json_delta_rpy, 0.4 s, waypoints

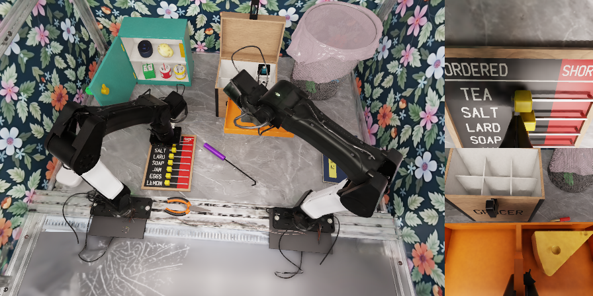R 253 -128 267, 64 -8 -77, -4 -100 7, 7. L 229 173 37, 1 0 -100, 2 -100 0, 0. Camera -197 -49 878, 46 3 -89, 7 -100 0

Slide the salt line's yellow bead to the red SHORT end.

{"right": {"position": {"x": 8.2, "y": 3.8, "z": 17.3}, "rotation": {"roll": 2.6, "pitch": -4.2, "yaw": -0.8}, "grip": 0.00}, "left": {"position": {"x": -4.8, "y": 4.6, "z": -4.1}, "rotation": {"roll": 0.3, "pitch": 1.0, "yaw": -0.3}}}
